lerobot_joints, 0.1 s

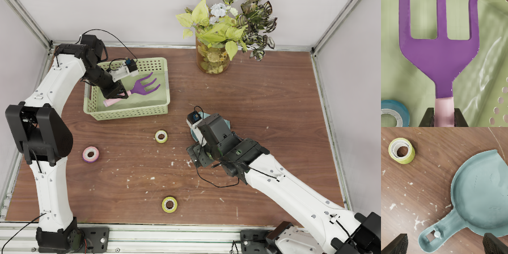R joints 38 85 57 -33 0 4, 283 -79 101, 38 30 -87, 58 -81 -2, 74. L joints -5 141 127 -72 24 52, 490 206 54, 4 -40 -91, -84 -51 19, 19. Camera 67 -39 777, 38 0 -93, 2 -100 1
{"right_j1.pos": 38.1, "right_j2.pos": 84.8, "right_j3.pos": 56.9, "right_j4.pos": -32.6, "right_j5.pos": 0.1, "right_j6.pos": 3.5, "right_grip.pos": 77, "left_j1.pos": -4.7, "left_j2.pos": 141.1, "left_j3.pos": 127.0, "left_j4.pos": -71.8, "left_j5.pos": 23.5, "left_j6.pos": 51.6, "left_grip.pos": 20}

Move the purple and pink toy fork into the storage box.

{"right_j1.pos": 40.6, "right_j2.pos": 87.4, "right_j3.pos": 60.7, "right_j4.pos": -33.7, "right_j5.pos": 3.9, "right_j6.pos": 7.1, "right_grip.pos": 77, "left_j1.pos": -4.1, "left_j2.pos": 142.4, "left_j3.pos": 124.2, "left_j4.pos": -69.0, "left_j5.pos": 25.3, "left_j6.pos": 52.1, "left_grip.pos": 0}
